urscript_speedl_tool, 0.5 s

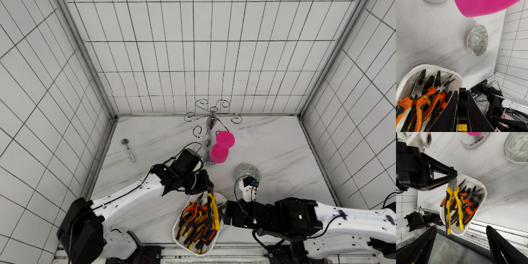R 107 677 229, -45 78 43, 87 49 2, 80. L 39 730 343, 65 74 15, 75 -66 1, 13. Camera 884, -1 76 65, 100 1 0

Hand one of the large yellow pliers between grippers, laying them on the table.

speedl(in_tool([-0.020, -0.024, -0.005, 0.04, -0.04, 0.01]), a=5) # right
rq_move(38) # right
speedl(in_tool([0.000, -0.001, 0.000, 0.00, 0.00, 0.00]), a=5) # left
rq_move(255) # left
